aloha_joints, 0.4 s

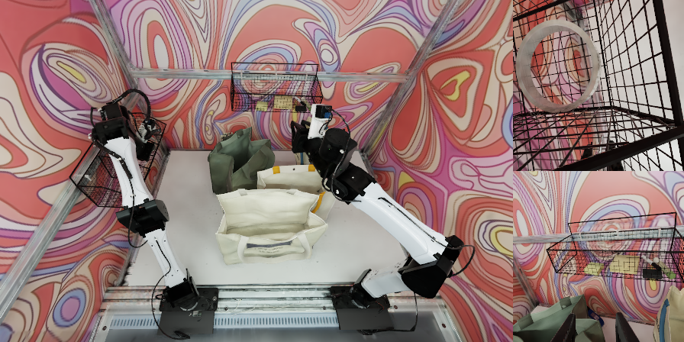R joints 39 85 91 -5 22 9, 398 -62 472, 95 30 1, 30 -94 -16, 35. L joints 23 126 157 -92 2 38, 433 485 300, 45 15 -88, -19 -95 -26, 10. Camera -119 80 886, 63 -2 -78, -1 -100 1
[0.401, 2.194, 2.738, -1.612, 0.034, 0.660, 0.11, 0.688, 1.481, 1.583, -0.094, 0.379, 0.155, 0.38]

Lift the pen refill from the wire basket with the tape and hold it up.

[0.421, 2.227, 2.747, -1.652, 0.058, 0.694, 0.11, 0.688, 1.481, 1.583, -0.094, 0.379, 0.155, 0.38]
